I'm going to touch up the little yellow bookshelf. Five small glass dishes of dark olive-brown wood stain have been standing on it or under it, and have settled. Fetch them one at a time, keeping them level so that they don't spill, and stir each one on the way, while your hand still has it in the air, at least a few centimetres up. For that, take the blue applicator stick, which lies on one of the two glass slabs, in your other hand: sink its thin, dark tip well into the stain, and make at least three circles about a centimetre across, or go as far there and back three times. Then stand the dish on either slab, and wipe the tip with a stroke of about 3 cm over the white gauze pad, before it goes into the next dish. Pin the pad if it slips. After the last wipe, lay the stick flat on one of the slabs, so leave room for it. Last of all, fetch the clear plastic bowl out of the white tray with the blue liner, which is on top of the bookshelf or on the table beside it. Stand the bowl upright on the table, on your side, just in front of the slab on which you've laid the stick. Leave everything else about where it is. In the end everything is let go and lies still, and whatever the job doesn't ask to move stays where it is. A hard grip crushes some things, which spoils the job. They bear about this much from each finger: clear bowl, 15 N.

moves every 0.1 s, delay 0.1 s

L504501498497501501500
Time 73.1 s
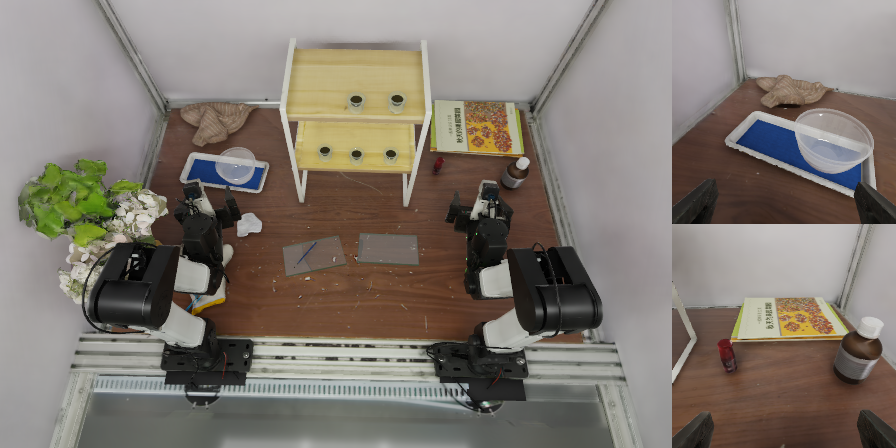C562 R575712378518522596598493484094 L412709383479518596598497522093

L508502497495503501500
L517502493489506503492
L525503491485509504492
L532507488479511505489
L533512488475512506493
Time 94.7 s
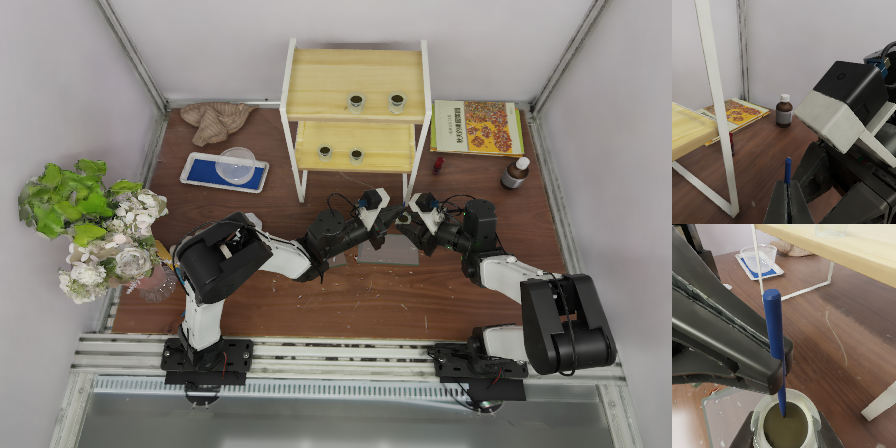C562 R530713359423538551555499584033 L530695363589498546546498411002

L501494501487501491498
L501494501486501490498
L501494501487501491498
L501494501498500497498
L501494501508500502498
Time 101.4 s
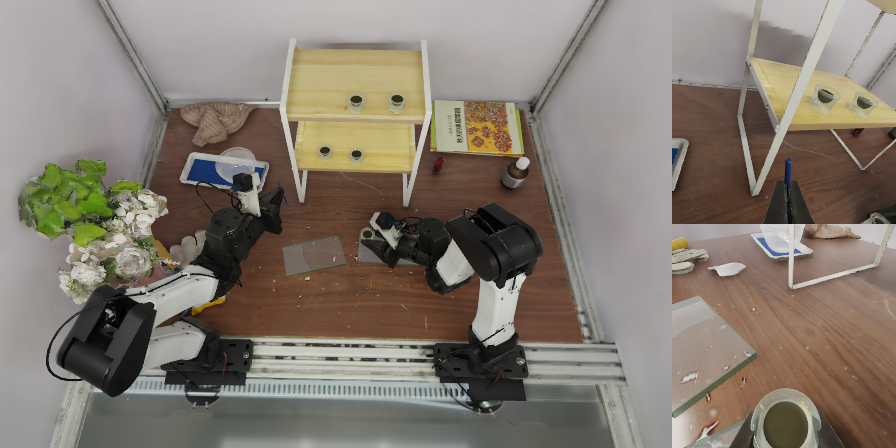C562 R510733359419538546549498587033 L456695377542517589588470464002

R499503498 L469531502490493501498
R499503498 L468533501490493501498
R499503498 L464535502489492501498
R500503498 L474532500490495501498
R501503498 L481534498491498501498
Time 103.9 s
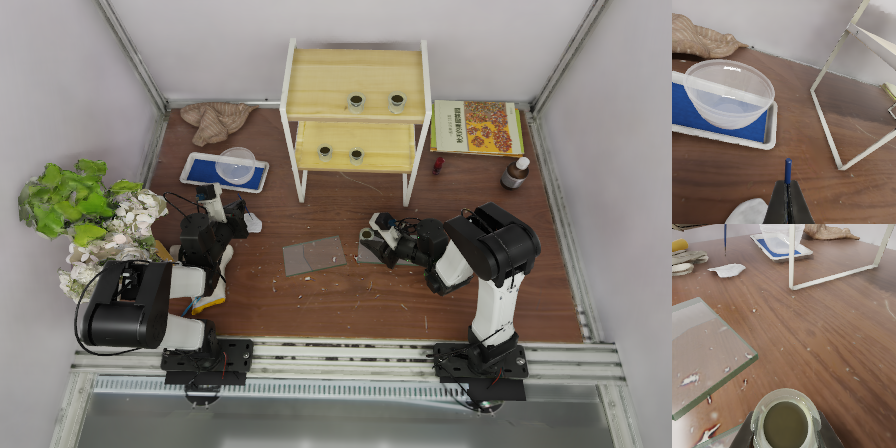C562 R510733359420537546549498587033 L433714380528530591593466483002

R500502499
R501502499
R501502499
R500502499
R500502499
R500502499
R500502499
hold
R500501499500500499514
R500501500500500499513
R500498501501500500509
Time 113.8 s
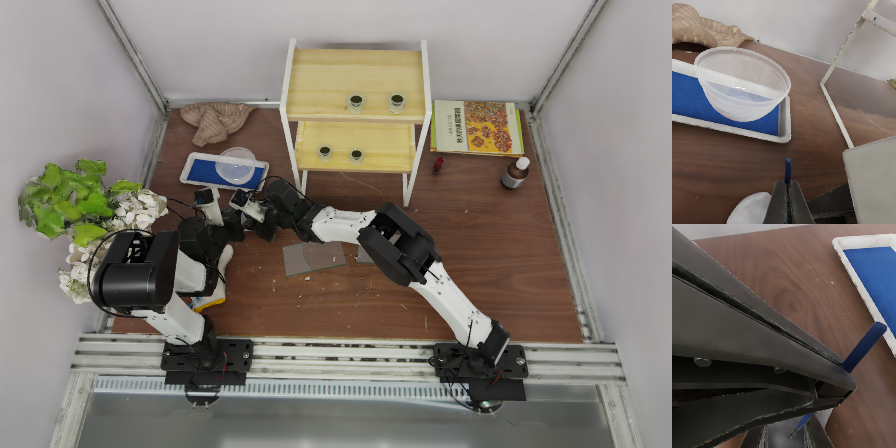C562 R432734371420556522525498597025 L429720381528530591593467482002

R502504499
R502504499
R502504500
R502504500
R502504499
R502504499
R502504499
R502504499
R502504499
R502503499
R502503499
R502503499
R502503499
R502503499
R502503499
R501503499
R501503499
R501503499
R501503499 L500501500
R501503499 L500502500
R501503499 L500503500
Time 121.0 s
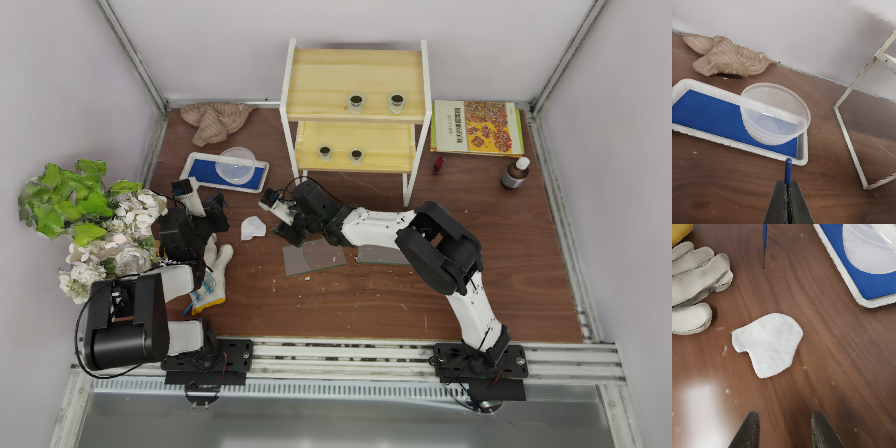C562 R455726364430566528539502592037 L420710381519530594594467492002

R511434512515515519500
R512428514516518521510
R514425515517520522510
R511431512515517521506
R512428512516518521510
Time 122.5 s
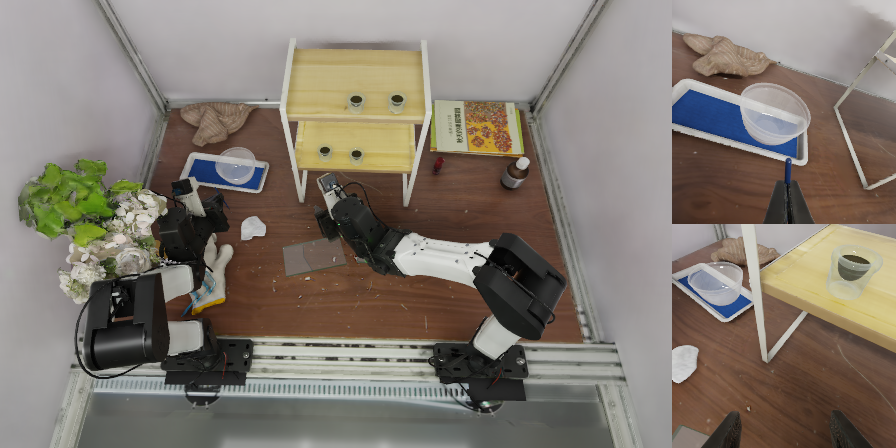C562 R487703368461548579587492548058 L420710381519530594594467492002

R526457509509518511500
R526459513509517511500
R525463516509516511500
R524466517508514511500
R521467519508511511500
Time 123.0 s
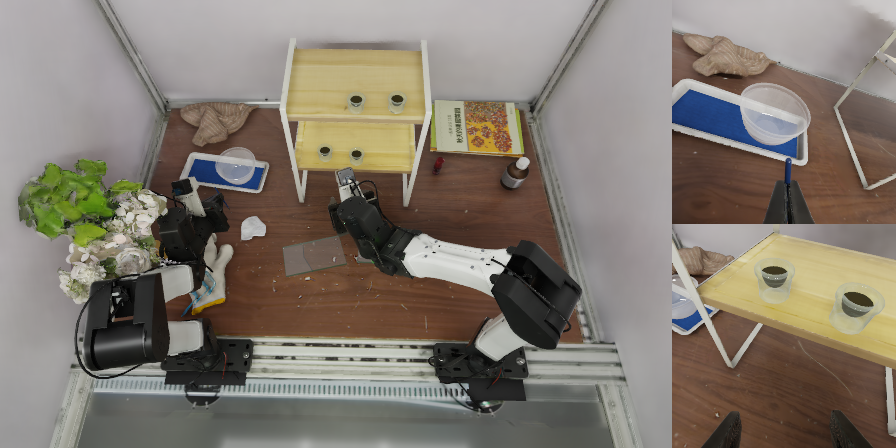C562 R497700371478548585595490530058 L420710381519530594594467492002

R515468519509508511500
R509469518509505511500
R505469516510503511500
R502469515510502511500
R500469515510501512500
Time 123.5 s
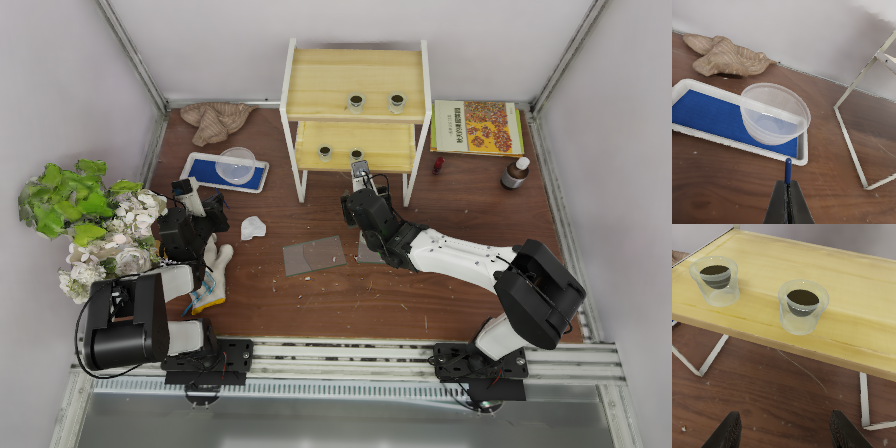C562 R504701375485548586597489523058 L420710381519530594594467492002

R496467513510500512500
R494467513511499512500
R493468513511499512500
R493468513511499511500
R492468512510499511500
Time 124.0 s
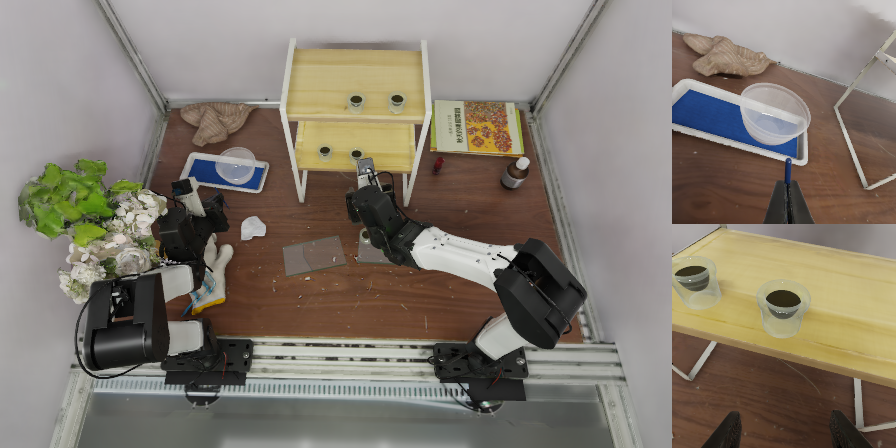C562 R506701377486548586597490522058 L420710381519530594594467492002

R491469510510498511500
R490469510510498511500
R490469509510499511500
R490468509510499510500
R491470509510499510500
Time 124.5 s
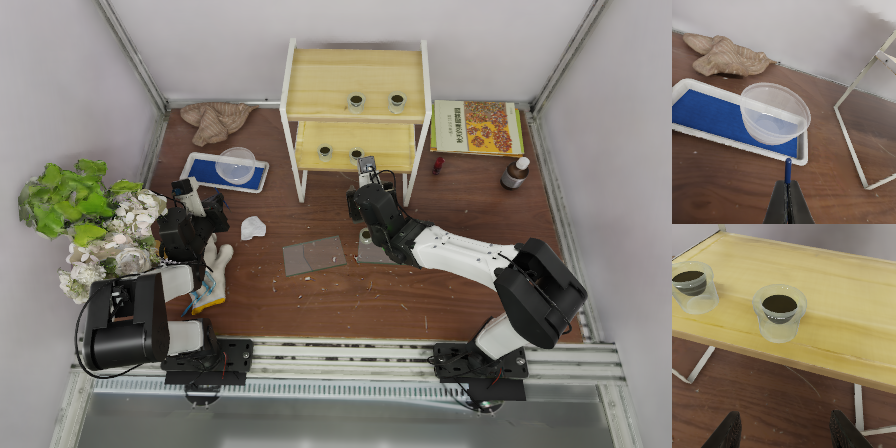C562 R506700377485547587597491522058 L420710381519530594594467492002

R492472508509499509500
R493475507508500508500
R495479505506500506500
R496483503505500505500
R498487502503500504500
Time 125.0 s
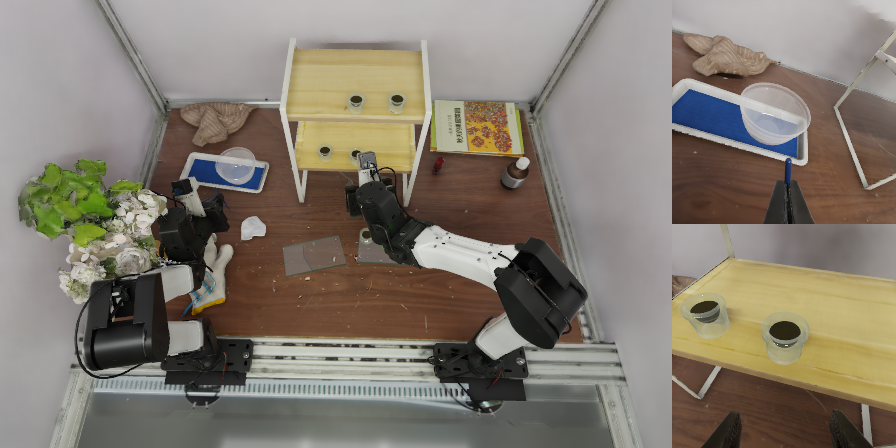C562 R505696379481541589597496522058 L420710381519530594594467492002

R498490501502500502500
R499495501
hold
R501503499
R501503499
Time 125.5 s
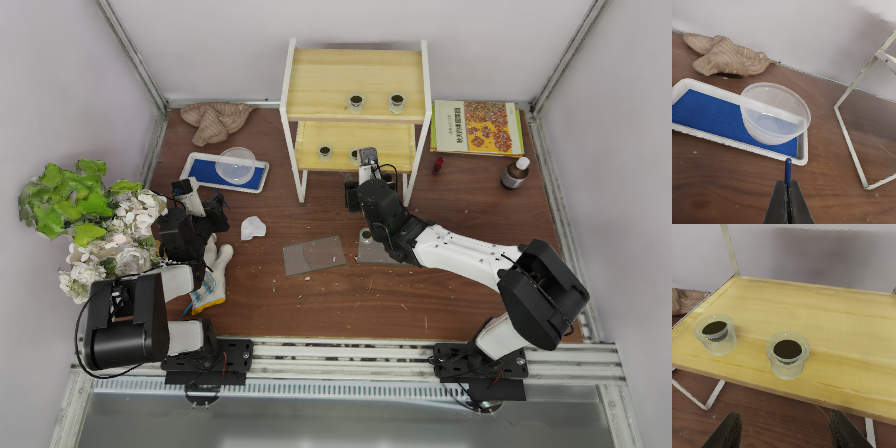C562 R504692380480538590597498522058 L420710381519530594594467492002

R501503499
R501504499
R501503499
R501503499
R501503499
R501503499
R501503499
R501503499
R500502499
R500502500
R499502505
R499502510
R497503520
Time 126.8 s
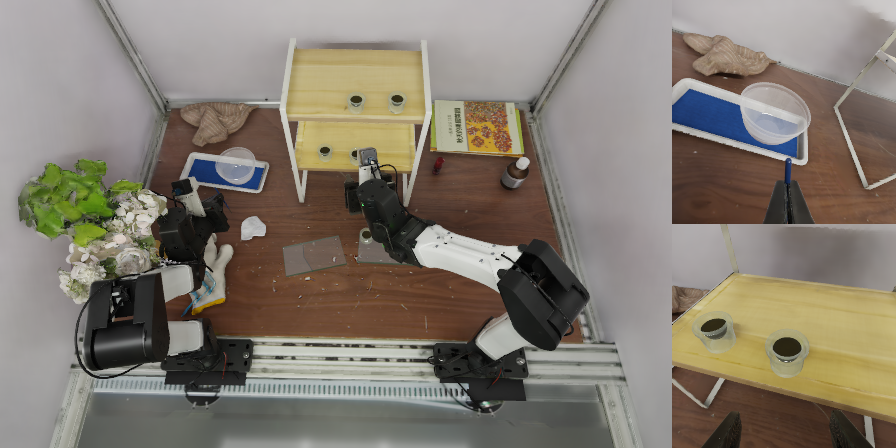C562 R504693380481539590597497522058 L420710381519530594594467492002

R494504526
R491507527
R491508519
R491505516
R492502515
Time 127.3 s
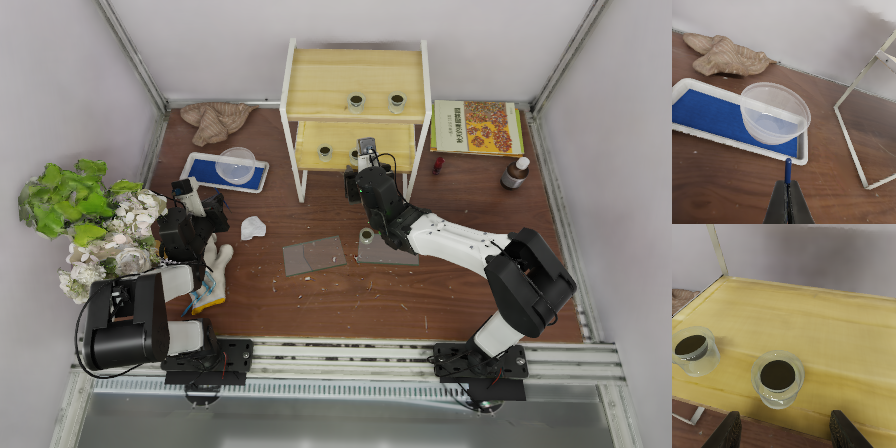C562 R504694387482540590598496521058 L420710381519530594594467492002

R492501516
R493502515
R493503514
R493504512
R493504512
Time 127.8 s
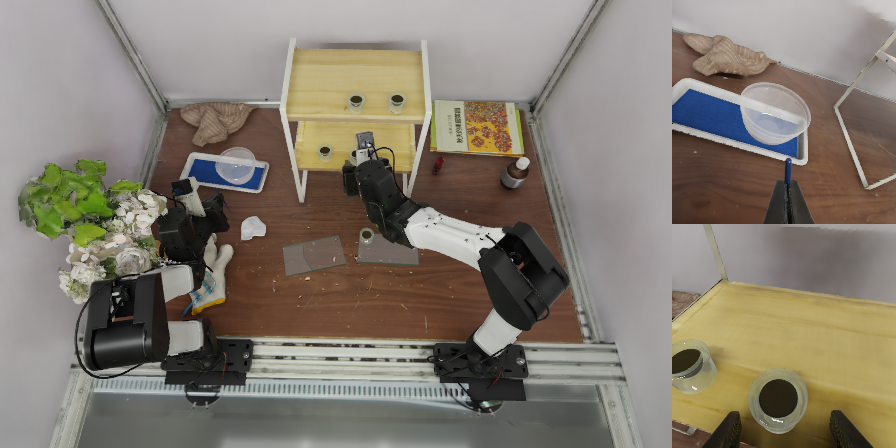C562 R503694391482540590598496521058 L420710381519530594594467492002

R493503513
R494503511
R494503509
R495504506
R495504506
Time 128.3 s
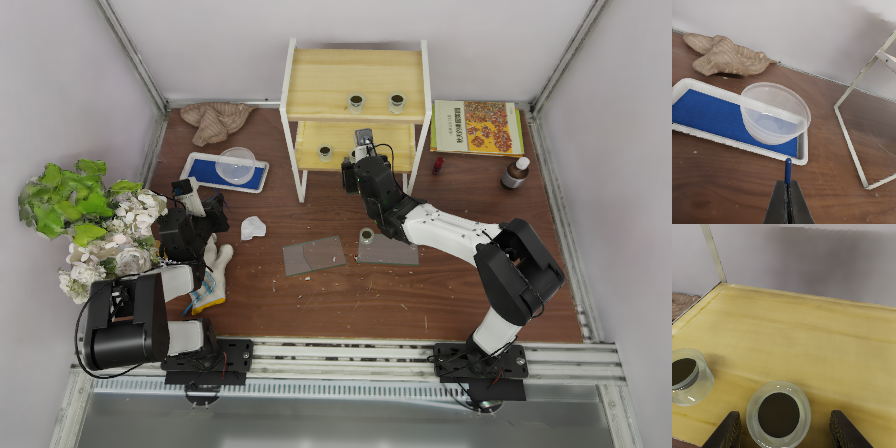C562 R503694393482540590598497522058 L420710381519530594594467492002

R495503506
R495503506
R496503505
R498501503
R499499502
R499498501
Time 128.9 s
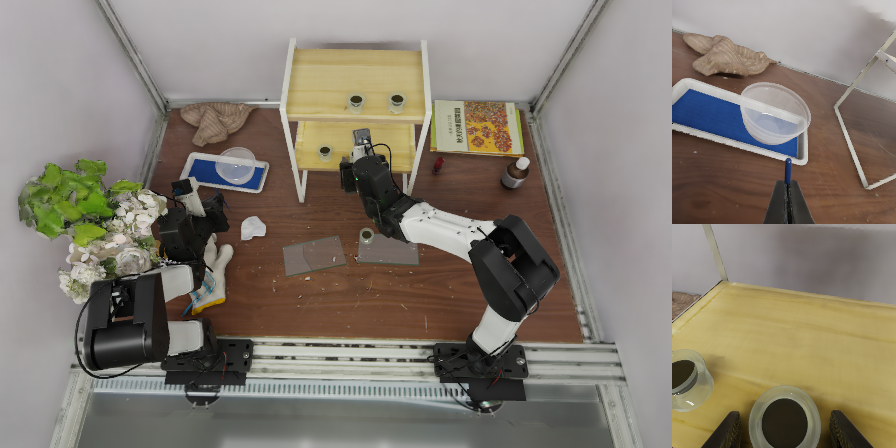C562 R502695394481539590597497522058 L420710381519530594594467492002

hold
hold
R500502500
R501502500
hold
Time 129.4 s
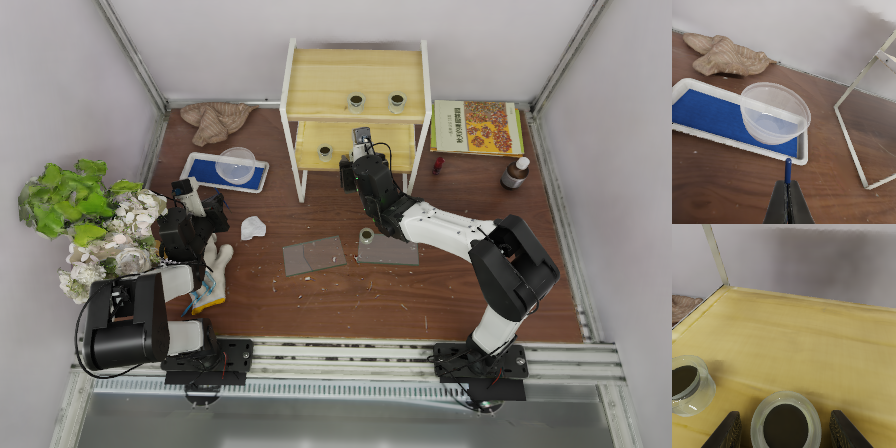C562 R501694394480539590597497522058 L420710381519530594594467492002

hold
hold
R501501499500500500468
R500501499500500500468
R500501499500500500483
R500501499500500500493
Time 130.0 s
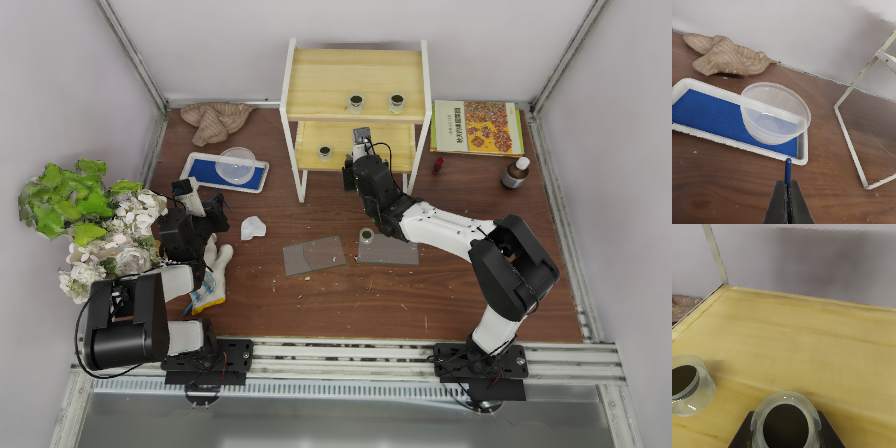C562 R502694394480539590597497522034 L420710381519530594594467492002

R500501499500500500493
R500501499500500500493
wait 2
L502500499
L504499499
R501500499 L516494497502504500498
R501500498 L529490494504508500498
R501498495 L541484491506511500498
R502496492 L544481490507511500498
R504494489 L544479491507511500498
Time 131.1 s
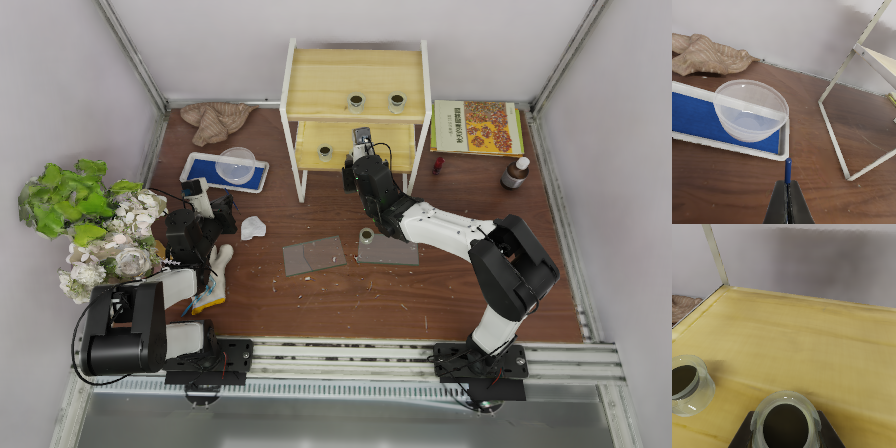C562 R502694394480538590597498522034 L428708380526527593593468483002

R505494490 L529486494505507499498
R506491483 L529487493504507499498
R506488477 L532487492504507499498
R508486471 L542482490506510499498
R507486477 L531484493505507499498
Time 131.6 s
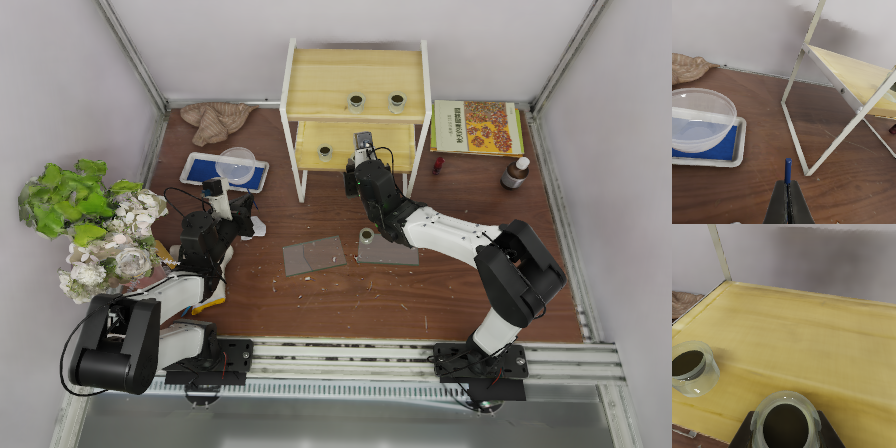C562 R502694389479539590597497524034 L445702376540521589590470467002

R511487475500500501490 L529483494505506499498
R514491471500499501490 L532480495506507499498
R517493464500497500490 L541475493508510499498
R511491472 L531475497508507498498
R512493474500494501490 L531473498509507498498
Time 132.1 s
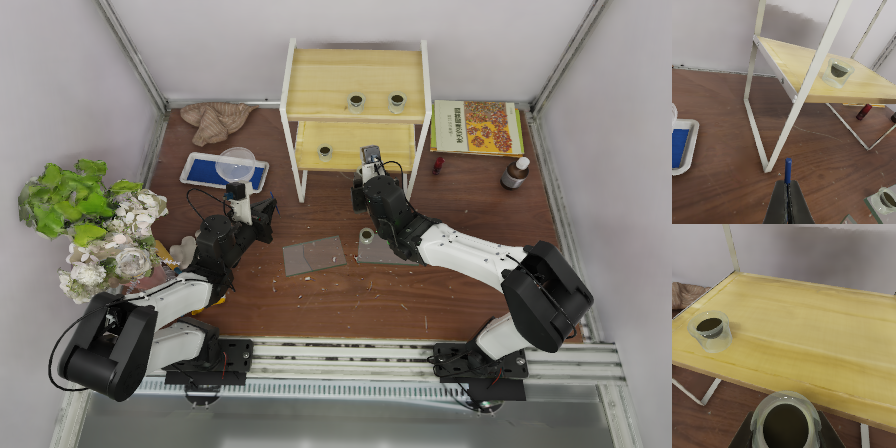C562 R506692379477539589596496526034 L457700372549520585586471457002

R514500473500490501490 L535472498509507498498
R517506467499486500490 L543469496510510498498
R511500475501488501490 L533471498509507498498
R509498484502487502490 L532471498510507498498
R509503488502485502490 L535472497510508498498
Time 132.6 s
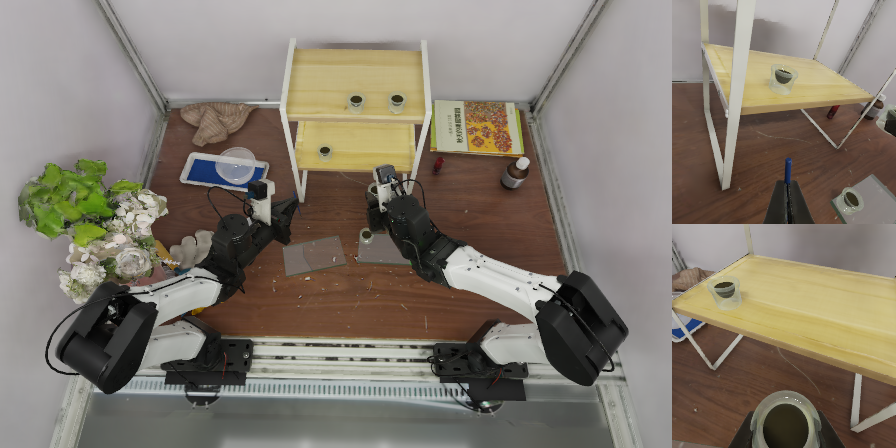C562 R512695369468540586593497537034 L470695370559515579580473446002

R513509486501483502490 L544470494510510498498
R507503488502485502490 L534471496510508498498
R502500489503483503490 L533470496510508498498
R502500491504481503490 L535471495510508498498
R507506491503480503490 L544470493510511498498
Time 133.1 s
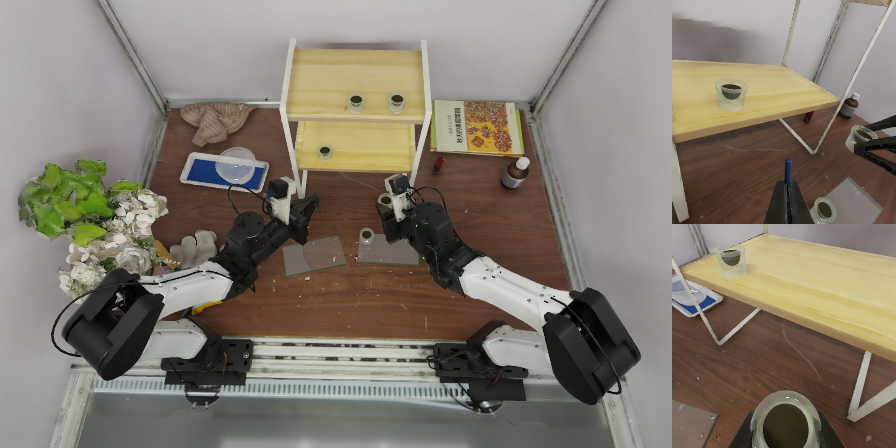C562 R519701365456542579587498550034 L483691368567511573573477436002

R503502491503483503490 L535473494509509497498
R500500489504481503490 L534473494509508497498
R501500489505479504490 L537472492509510497498
R506506489504478503490 L546469490510512497498
R502505490503482502490 L536472492509509497498
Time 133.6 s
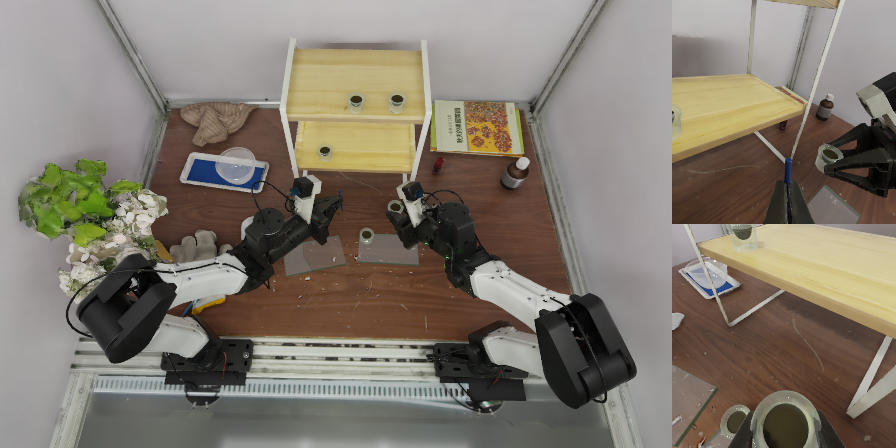C562 R525706364443541571577499563034 L497686365576507565565481426002

R498506488503481502490 L536473491509510497498
R499506487503481502490 L539474490509511498498
R504510488503480502490 L547472488509513498498
R502507489502484501490 L537476488508511497498
R498504489502485502490 L537482490507511498498
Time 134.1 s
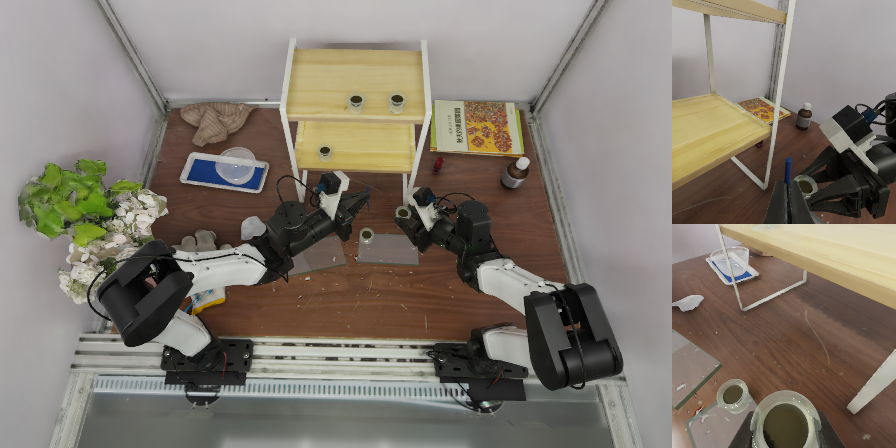C562 R531712362431541560565500576034 L512679363583501556555487418002

R497501489503487502490 L540488493506510498498
R498502491502489502490 L540487494506510498498
R498501492501492501490 L536492496506508497498
R497499493500494501490 L528496499505506497498
R497499494500496501490 L526498501505504497498
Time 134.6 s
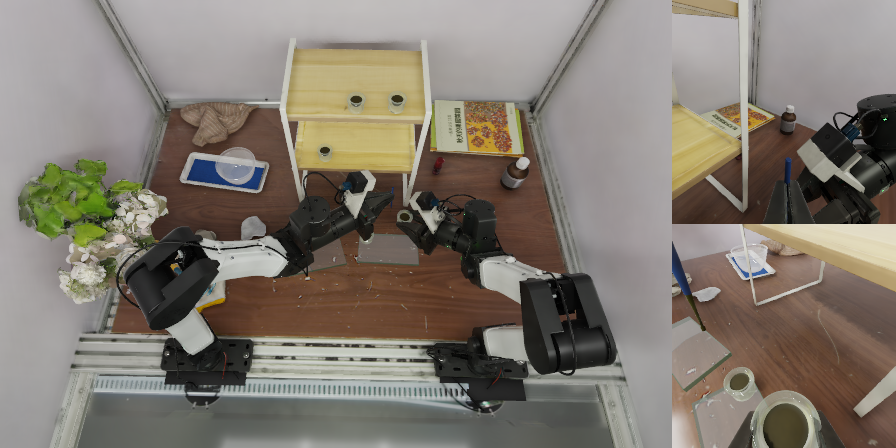C562 R531713361425539554558499581034 L523680363587501550550490414002

R498499495499497501490 L521496498504504497498
R498499495499497501490 L517493496505504496498
R499500496 L513492496505503495498
R499500497 L512493497504503495498
R500500498 L512495496504503496498
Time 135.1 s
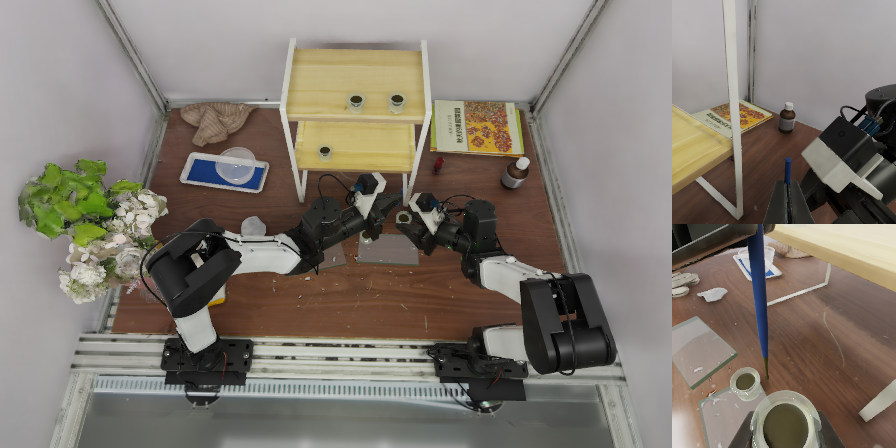C562 R530712360423538552555499583034 L527685365587502549549491413002

L511494496504503496498
L511490495504503496498
L510491495504503496498
R500498501 L509492495504503496498
R500498501 L509492494504503496498
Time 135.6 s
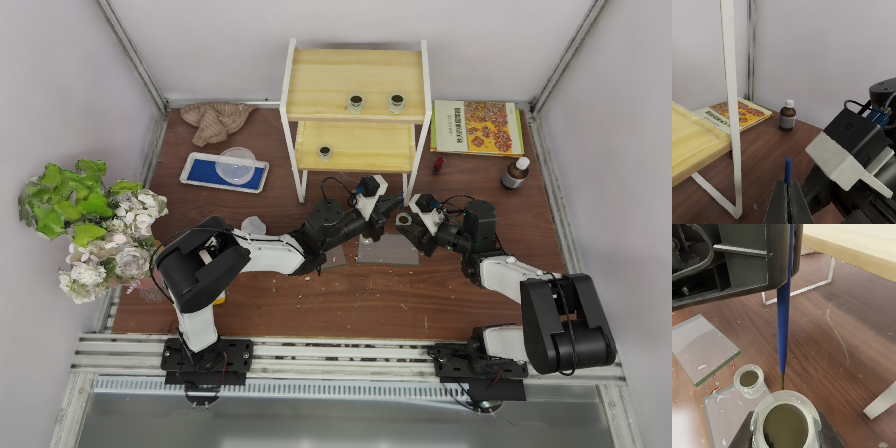C562 R530713359423539551555500584034 L528687365587501549549491413002

R500498501 L508492494503503496498
L508490494503503497498
L507490494503503497498
L507491494503503497498
L508491493503503497498
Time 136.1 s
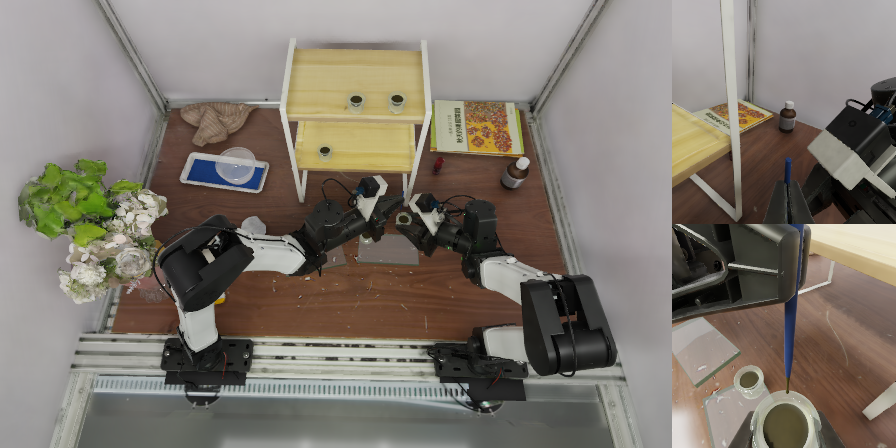C562 R530713359423538551555500584034 L529688365587500549549491413002

L507492494502503498498
L505494496502502498498
L502496499
L501498500
hold
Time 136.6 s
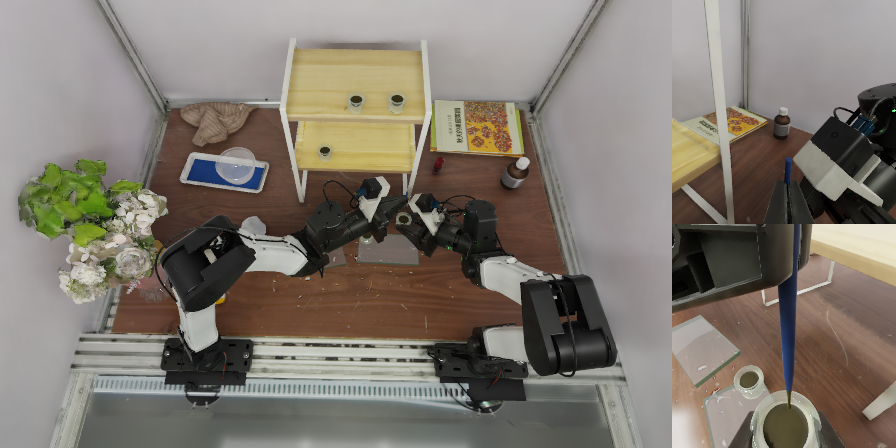C562 R530713359423538551555500584034 L530685364588496547546492412002

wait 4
L500504500
L500506499
L500511499
L499513498
L499514498
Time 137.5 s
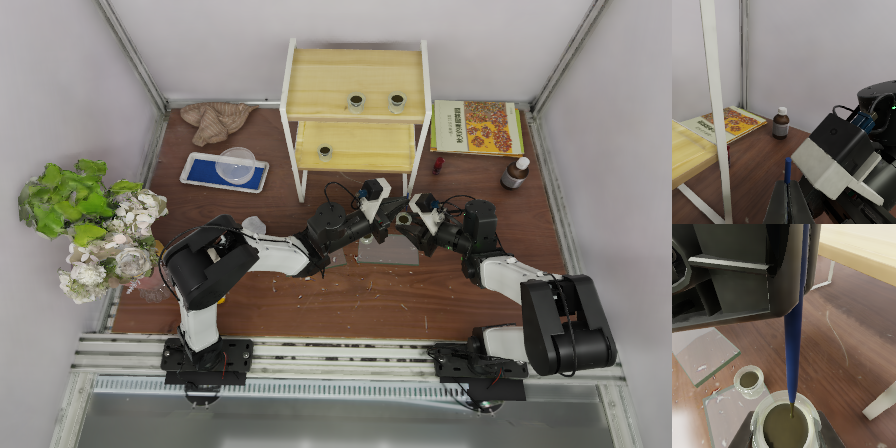C562 R530713359423538551555500584034 L531687364589496546546492411002

L498514498
L496515498
L495516499
L495515499
L495514499
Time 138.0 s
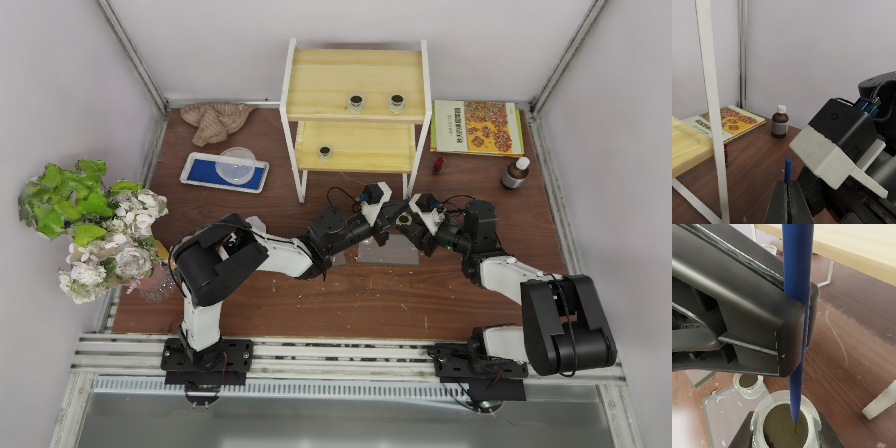C562 R530713359423538551555500583034 L532690363589495546545492411002

L495512499
L495511499
L495511499
L495510498
L495510499498499502498
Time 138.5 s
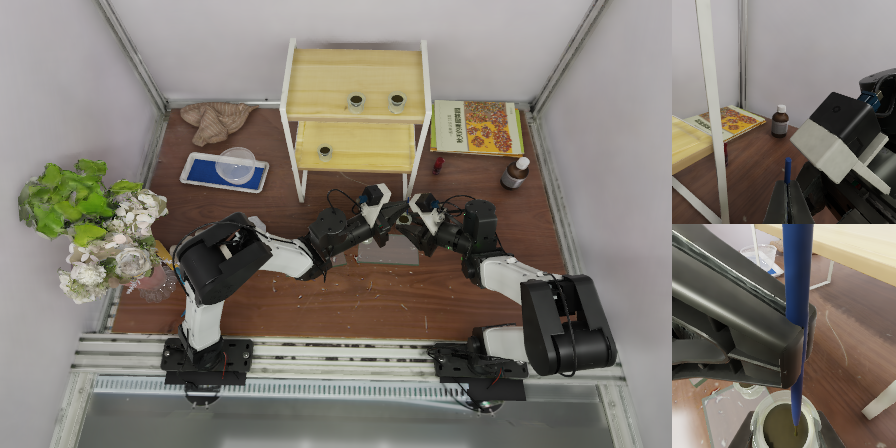C562 R530713359423538551555500583034 L532691363589494546545492411002

L495511499498499503498
L496508499
L497505500
L499502501
hold
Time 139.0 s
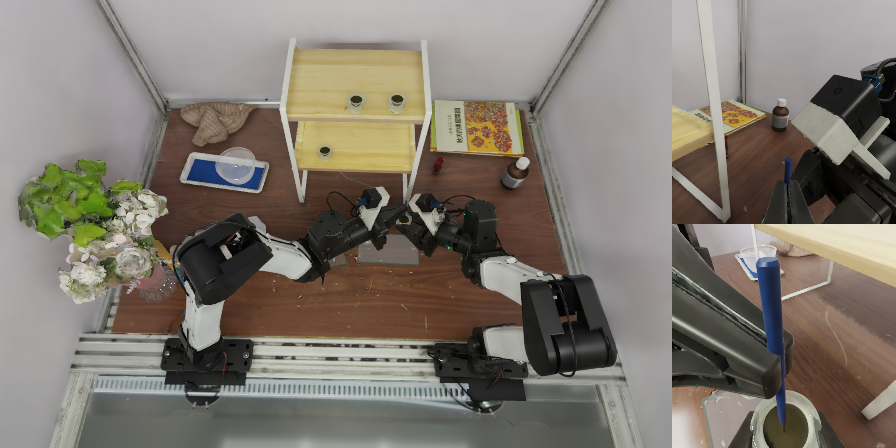C562 R530713359423538551555499583034 L531693363589496546545492411002

hold
hold
hold
hold
L500498500
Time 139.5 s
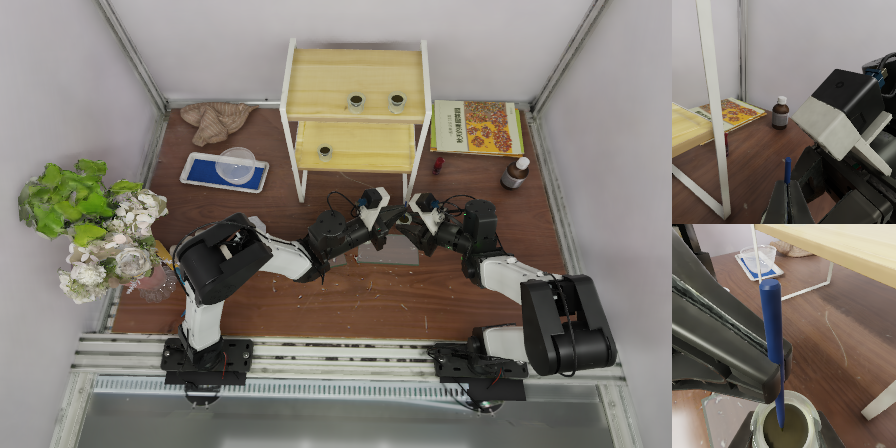C562 R530712359423538551555499583034 L531694363589498546546492411002

L499497500
L500497500
L499497501
L499496502
L499496503
L499496503
L499496503
L499496502
L500496501502501499498
L500496501503501500498
L500496501508500503498
L499496502512500505498
L500496502508500503498
